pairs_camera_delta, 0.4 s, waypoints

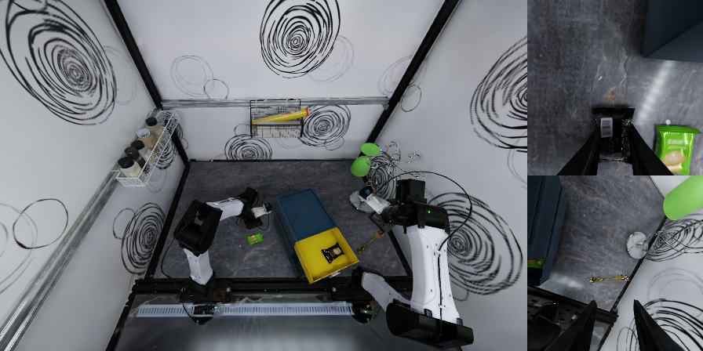R 429 150 693, 12 22 97, 76 -65 5, 49. L -43 242 946, 29 53 80, 41 68 -61, 36. Camera 893, 0 -65 -76

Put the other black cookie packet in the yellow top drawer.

R: position x=+0 y=+0 z=+0 rotation rx=-0.2 ry=+0.0 rz=+0.4 grip=+1 | L: position x=-11 y=-10 z=-40 rotation rx=-0.1 ry=+1.7 rz=-0.6 grip=-2
